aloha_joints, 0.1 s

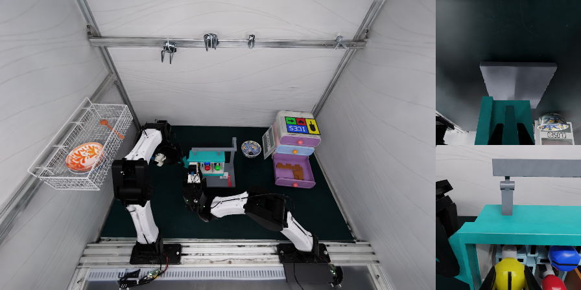R joints 72 133 85 46 70 2, 322 154 170, 100 2 -2, 2 -100 1, 24. L joints -2 110 97 -76 25 -92, 364 227 145, -1 -42 -91, 100 0 -2, 10. Camera -125 64 865, 64 -2 -76, -1 -100 1
[-0.037, 1.928, 1.691, -1.329, 0.428, -1.602, 0.11, 1.248, 2.321, 1.478, 0.806, 1.224, 0.029, 0.27]

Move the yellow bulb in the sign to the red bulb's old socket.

[-0.037, 1.928, 1.691, -1.329, 0.428, -1.602, 0.00, 1.228, 2.328, 1.489, 0.821, 1.211, 0.011, 0.14]
